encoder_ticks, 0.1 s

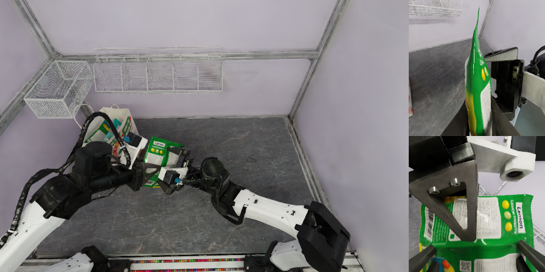R joints 51 80 47 37 -15 -38, 247 70 317, 40 91 8, 69 -36 63, 96. L joints -36 57 69 -43 13 -10, 228 90 329, 54 -68 -50, -65 -71 27, 24. Camera -112 -59 881, 64 -1 -77, -2 -100 0
2633,2953,2587,2467,1877,1614,96,1634,2700,2837,1562,2199,1931,24

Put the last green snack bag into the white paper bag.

2626,2932,2565,2471,1870,1617,98,1712,2701,2846,1556,2253,1966,17
